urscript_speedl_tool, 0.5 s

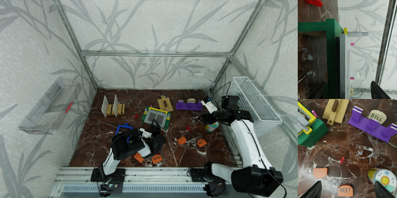R 356 654 406, -25 82 51, 90 -1 44, 76. L 43 784 419, -7 10 99, 3 -99 10, 65. Camera 886, 1 77 64, 100 -1 0

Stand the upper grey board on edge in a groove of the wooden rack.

speedl(in_tool([0.000, 0.000, 0.000, 0.00, 0.00, 0.00]), a=5) # right
rq_move(50) # right
speedl(in_tool([-0.001, 0.000, 0.000, -0.01, 0.00, 0.00]), a=5) # left
rq_move(81) # left
